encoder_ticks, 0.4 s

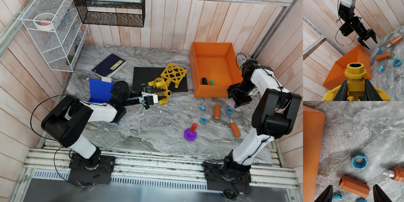R joints -8 104 78 -62 -1 58, 335 -356 84, 4 1 -100, -92 -38 -4, 57. L joints -30 87 29 60 45 40, 266 7 218, 25 -97 2, -72 -20 -67, 22. Camera -186 33 894, 52 3 -85, 7 -100 1
1952,3230,2939,1342,2040,2707,57,1707,3039,2382,2731,2559,2500,22

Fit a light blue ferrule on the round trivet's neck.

1949,3256,2921,1349,2047,2840,57,1707,3039,2382,2731,2559,2500,0
